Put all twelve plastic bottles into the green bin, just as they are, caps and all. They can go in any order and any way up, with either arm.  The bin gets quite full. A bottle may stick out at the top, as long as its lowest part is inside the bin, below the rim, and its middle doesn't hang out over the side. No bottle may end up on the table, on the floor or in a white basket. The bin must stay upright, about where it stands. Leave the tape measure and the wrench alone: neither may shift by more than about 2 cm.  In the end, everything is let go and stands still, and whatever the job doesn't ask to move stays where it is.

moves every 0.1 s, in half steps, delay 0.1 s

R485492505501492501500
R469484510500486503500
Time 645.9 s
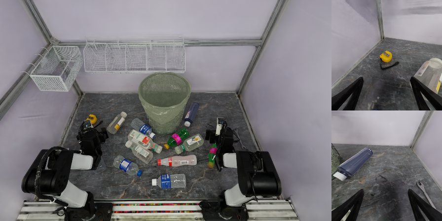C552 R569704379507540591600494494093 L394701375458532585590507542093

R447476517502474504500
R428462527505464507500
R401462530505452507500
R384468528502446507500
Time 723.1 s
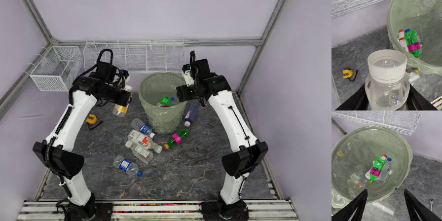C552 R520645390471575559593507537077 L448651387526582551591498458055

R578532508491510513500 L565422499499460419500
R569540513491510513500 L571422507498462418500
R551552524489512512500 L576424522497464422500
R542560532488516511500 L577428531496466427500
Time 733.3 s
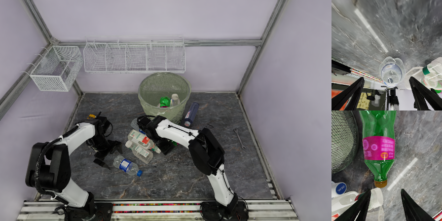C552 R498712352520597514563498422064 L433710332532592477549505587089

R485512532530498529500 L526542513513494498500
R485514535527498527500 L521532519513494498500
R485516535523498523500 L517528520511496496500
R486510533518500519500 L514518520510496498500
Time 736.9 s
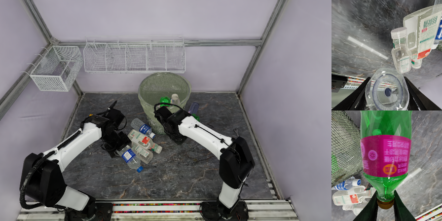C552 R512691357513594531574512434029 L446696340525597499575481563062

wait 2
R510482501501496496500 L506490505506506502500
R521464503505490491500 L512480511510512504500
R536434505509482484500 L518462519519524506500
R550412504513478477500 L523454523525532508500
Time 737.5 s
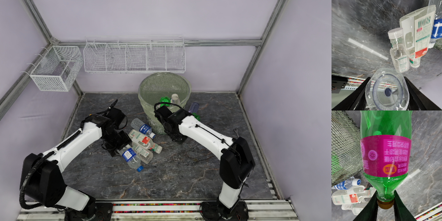C552 R513689357514594532576511436029 L447694341525597501578479559062

R564392506515470468500 L526442528532542515500
R575384505516464461500 L527434532537548519500
R574392504513458455500 L529426537541554523500
R568400504513454452500 L528424541541556526500
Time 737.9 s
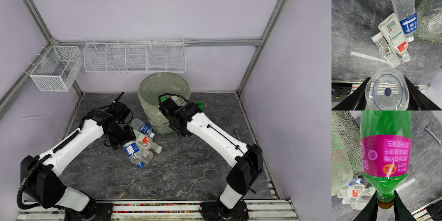C552 R521671358519588544586507449029 L453683346522597514589474537062

R550414510508448449500 L525436538539552529500
R536424513508442446500 L522448538534548531500
R518434522506434442500 L516468533527540530500
R507440525503430439500 L515476532521534527500
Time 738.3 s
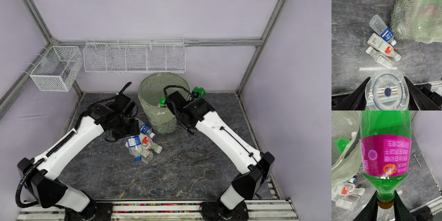C552 R528657360525580555596489472029 L458669350518594530598479506062

R493442532503426436500 L507492525514522520500
R484444536503424436500 L503506518506512514500
R474450544503424436500 L499516513502506510500
R466452553502424435500 L504516511499502507500
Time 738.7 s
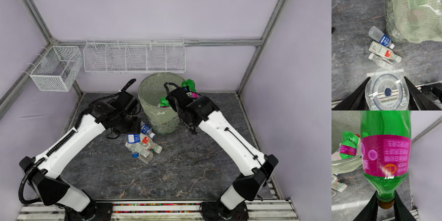C552 R530649363527572564591460507029 L459665353515592535599486493062

R460454566503424433500 L505516512
R455462578502426432500 L506516511
R449478594500430428500 L506512511
R447486605498432426500 L505506507
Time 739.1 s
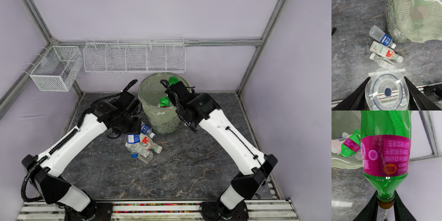C552 R526641370523564573565434537029 L459667353513593534599489493062

R447490616498438424500 L505500507
R445492622498440424500 L503498505
R445496625498444426500 L503500503
R446504624497448428500
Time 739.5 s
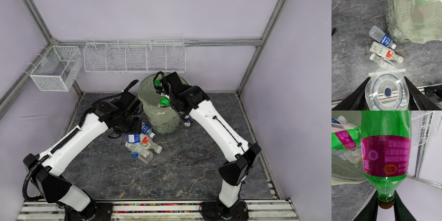C552 R519640386524558578522419554029 L459667354513593535599489493062

R450510619499454432500
R453514613498458436500
R458524605498464442500
R463530599498468448500
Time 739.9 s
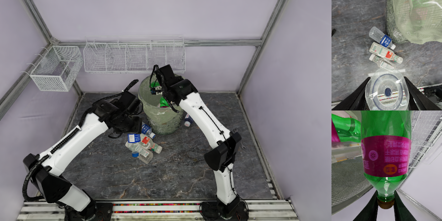C552 R513641402525553581481420558029 L460667354513593535599489493062

R473544588499476456500
R475552582499480465500
R481554569501486477500
R484554560503490487500
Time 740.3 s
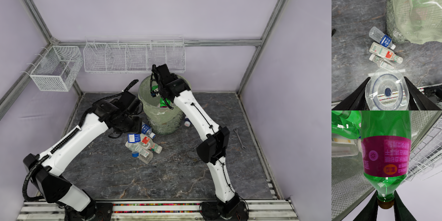C552 R511647413527550582456430557029 L460667354513593535599489493062

R487548548505492497500
R490550542506494500500
R488536532504496504500
R486512525507496507500
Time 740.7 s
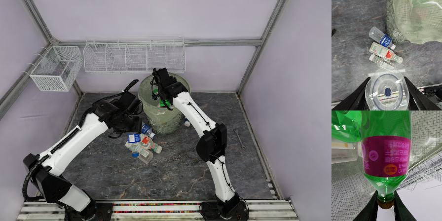C552 R511654417529549582450434557030 L460667354513593535599489493062

R487502521506496508523
R487504518506496508523
R487504518506496508514
R488506516505496507500
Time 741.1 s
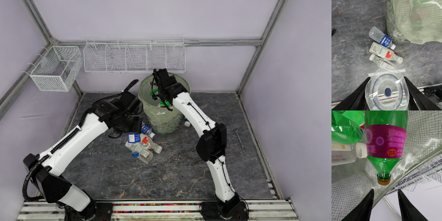C552 R511655418528548583450433555051 L460667354513593535599489493062

R491510513503498505500
R492514509
R489510501498500511500
R484504494496500520500
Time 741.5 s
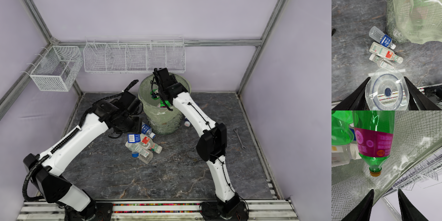C552 R510654420526546585452430553051 L460667354513593535599489493062

R479498481494504534500
R477490472491506546500
R476490455487510560500
R475494443481512569500
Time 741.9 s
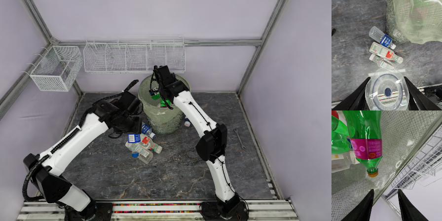C552 R507651418519550585465423553051 L460667354513593535599489493062

R479496433475514577500
R483484423472516582500
R486466416473520588500
R493450411473522591500
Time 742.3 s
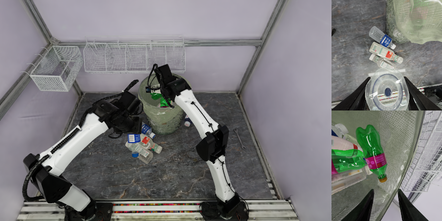C552 R503654412504564577496423564051 L460667354513593535599489493062

R496446411471524590509
R495456412466524587509
R491472420464522577511
R488484426462520570507
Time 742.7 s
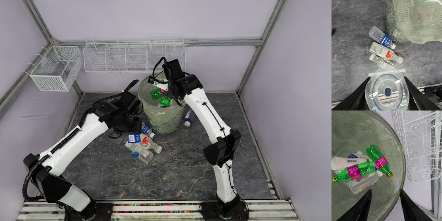C552 R503646402485569571534436569061 L460667354513593535599489493062

R489490434464516559508
R491486441468514549505
R494484455478510534500
R498484463486506522500
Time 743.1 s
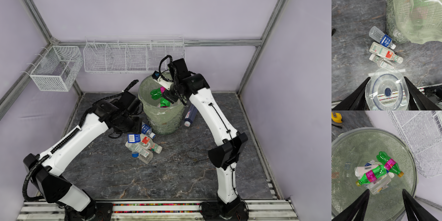C552 R502646396472573563552457573069 L460667354513593535599489493062

R501484472492504512500
R503484476493502507500
R506484478496502504500
R506484478
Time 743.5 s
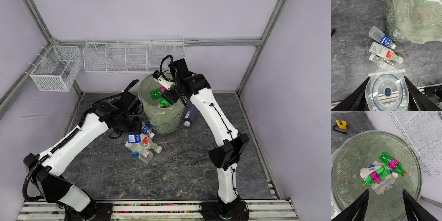C552 R501646394468574560557465574070 L460667354513593535599489493062

R505480483
R503482487
R501488493
R500496497
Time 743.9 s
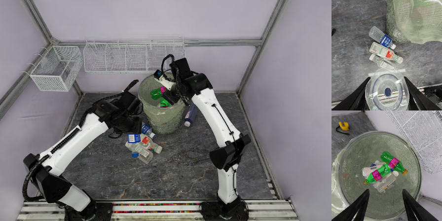C552 R502644392468574559558466574070 L460667354513593535599489493062

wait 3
R514500502497504503500 L506486505507508504500
R530500502495508506500 L511474512513516506500
R554498502491516508500 L520450523523528513500
R574500501488520511500 L525430533532536518500
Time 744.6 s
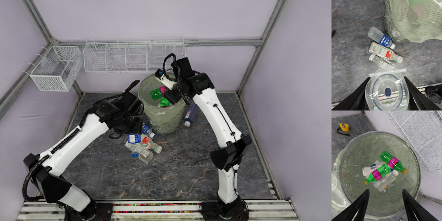C552 R503644392467574559559468574070 L460667354513593535599490490062

R589508499482524514500 L531412543541544526500
R596516497478528515500 L532410545546550535500
R601524501476532518500 L531406549549552541500
R602532502473534519500 L531404549551554545500
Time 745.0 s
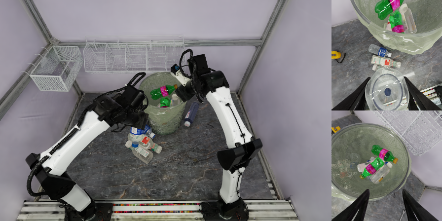C552 R519642392471575560573477565070 L467653359515585551594504466062

R593546507471534520500 L531402552551552548500
R584554511471534520500 L533402553553550549500
R568568517471534520500 L536408556553548549500
R555574525473534519500 L537412557551544548500
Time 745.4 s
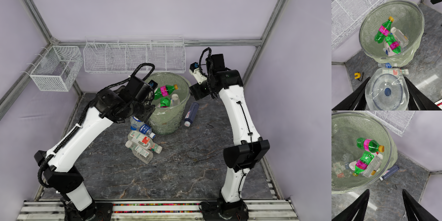C552 R536646394475579557586491551070 L474639366516573566578532446062

R543592538473536519508 L545420567551540542500
R537610554473540519508 L551426572549536535500
R530632569473544519509 L553436576546530527500
R525640578473546519505 L554436578542528519500
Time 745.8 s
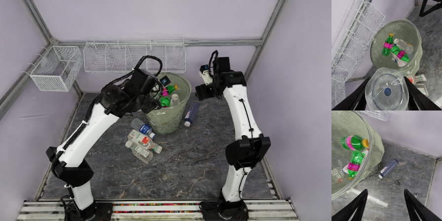C552 R544655398478583552594504533078 L481629374518562577557557441062

R518638580475548516505 L554448580536520505500
R515632580480548514500 L556460582529516491500
R512628574482550511500 L548488585516510479500
R509626572484550509500 L545506588507508468500
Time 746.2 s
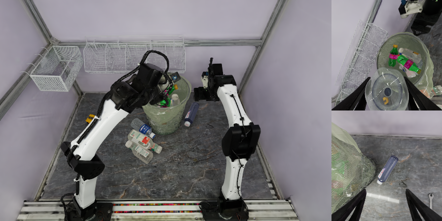C552 R546674407481587545598516511083 L489626384523552582547568444062

R504620568485548508500 L536532588493502459500
R501614565488546508500 L527550588483496453500
R496602558490540505500 L513566581473488446500
R490592550492536503500 L505576576466484445500
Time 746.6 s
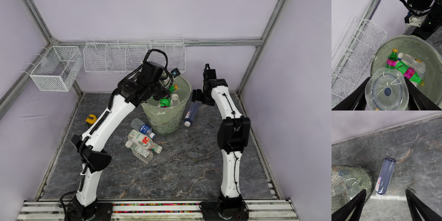C552 R546690416486590541597521487083 L492636397528555578556557440062

R486582543495532503500 L501576557463482448500
R485580538493530502500 L498578544460480454500
R486576531494526500500 L500576530464486465500
R489570528496522499500 L503578524467490476500
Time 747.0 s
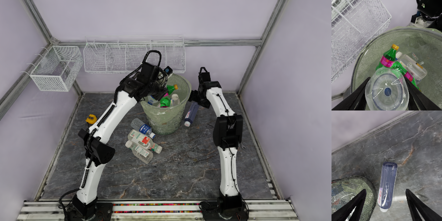C552 R544699421489591540593524471083 L489651406530565570572533438062

R494558516494514498500 L507578519475498492500
R498544511496510496500 L509576516483504501500
R501536511497506495500 L509566514489508506500
R502534507497502495500 L505556512492510509500
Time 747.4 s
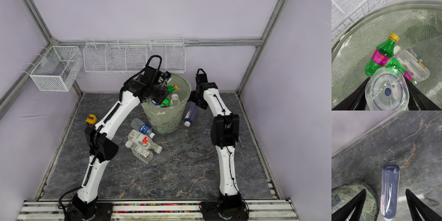C552 R543703423490591540590525465083 L490664407530573561574523436062

R502538504495500493500 L502550513495510509500
R500542503495500493500 L499550510495510509500
R500536503495500493500 L499534510498508506500
R499524501 L501518511
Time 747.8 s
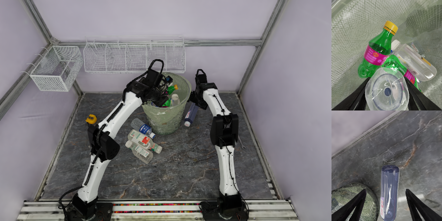C552 R543705424492592539590523463083 L489671407528577557570524433062

R500510500 L504506511501504499517
L504504511503504497517
R501496501 L504504511503502497512
L504504511
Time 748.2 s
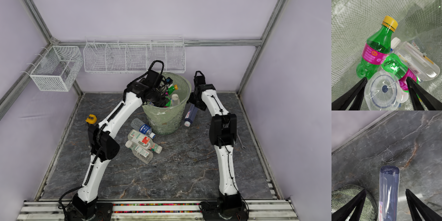C552 R543708424494592539590522463083 L489672407528578556569525432078

R501496499 L504496511
L502496510
L502484510504500496500
L505468510507500493500
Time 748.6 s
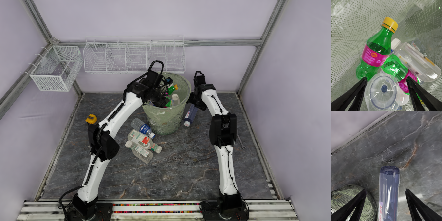C552 R543708424494592539590522463083 L490672408529577557569525432078

L504442504511500488500
L501422496510502485500
L490408469510502485500
L481386446510504485500
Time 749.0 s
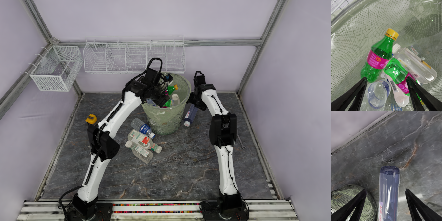C552 R543708424494592539590522463083 L491667409533574559569524432078

L471388421511506488500
L469378411513506488500
L474396415512506489500
L481414425511508491500
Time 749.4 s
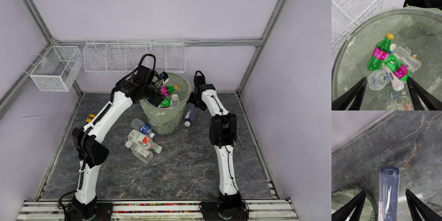C552 R543708424494592539590521463083 L486655399537571560569523431078

L490446451507506493500
L497470470504504496500
L503480484
L503484487
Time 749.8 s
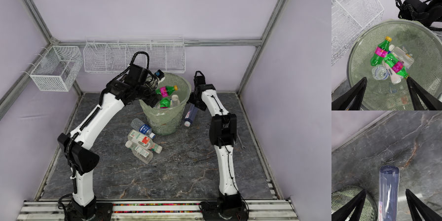C552 R543708424494592538591521463083 L483649394540568561568523431078

L503478487
L503478487
L501478487
L501480487
L499484492
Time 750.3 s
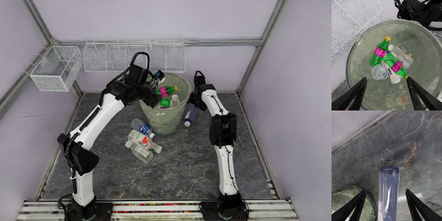C552 R543708424494592538591521463083 L483648393540568561568523430078

L500492497
hold
L501506501
L501506501
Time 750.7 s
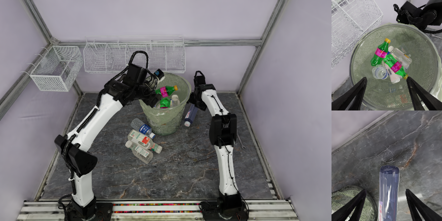C552 R543708424494592538591521463083 L483646392541567562568523430078

L500506503
L500506503
L500506503
L501506501
L500506503
L500506503
L500504503
R502514504 L498500487498502506500
R503528508501504501500 L494496473498506509500
R504546514 L491492452497510516500
R504564517499506501500 L488484436496512520500
R501572520 L481484416496516526500
R500582521 L472482405498518530500
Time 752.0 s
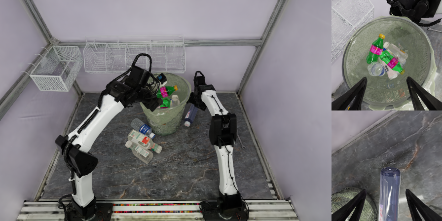C552 R543709425494591540590522464083 L485648386540572557562524425078

R501582520 L467494399497522537500
R501570517 L466518397494524543500
R501550514 L467548404489526549500
R502536513 L468564413486526552500
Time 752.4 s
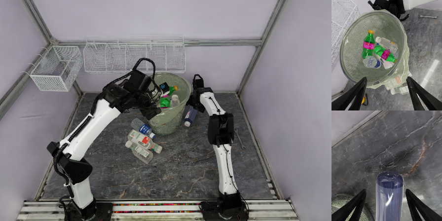C552 R542716427494592538590521463083 L484647371536578551548531418078

R502534510500504500495 L473570428486528552495
R502536507499504501495 L475570438487528550495
R503540505497502500492 L482574452487532548492
R502540504497502500492 L486584461486532549494
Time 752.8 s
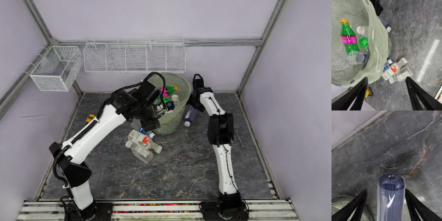C552 R542716428494591540590522463078 L483657361525588541527535410073

R503538503497502500492 L492602466479536551493
R503528500497502500492 L498626469471538554495
R503514497497502500492 L502648470465540557500
R503508497497502500492 L502668470460542561500
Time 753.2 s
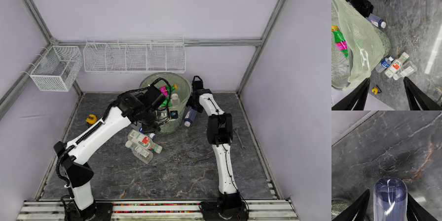C552 R542720429494592540590522463067 L485662359516591539507538408066

R503506497497500500492 L498654472464540556500
R503504497497500500492 L497608473473540543500
R501500496499500499492 L496582475478538534500
R500496497500500500492 L496580478478536534500
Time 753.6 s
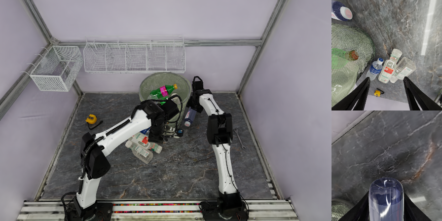C552 R543721429494592539590522462057 L487684356500597523484522404066

R504478496501496499492 L493580481479534532500
R509460492503494500492 L492576479479532532500
R515428489507488498492 L489560482482528527500
R519396485513482498492 L489550485483526525500
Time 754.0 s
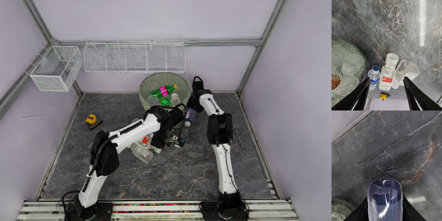C552 R543721429494592539590522462046 L489698354490598514464510407066

R517374483515480498492 L488542487486522522500
R511356488520480499492 L488538487487518521500
R501380493518484500495 L484526485488514519500
R495418490511488499495 L482514487491508516500
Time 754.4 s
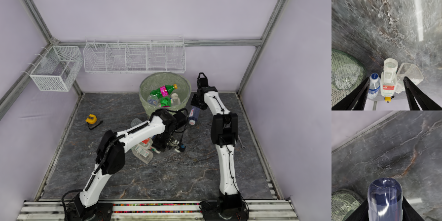C552 R547712427492591541592522468044 L490704354486598511456504410066

R494454489506492500506 L480504490494506513500
R495470488503494500500 L478502489494504513500
R495468490503494500500 L478502489494502513500
R495460493506494500500 L478502489494502513500
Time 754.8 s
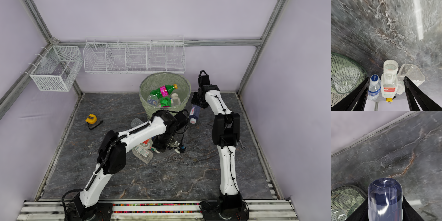C552 R547707427491589544593523471044 L491705354485598510453502412066

R496454499508496499500 L482504490495502512500
R497460500507498501500 L485506492495502509500
R497476500 L491504495498500506500
L496502496
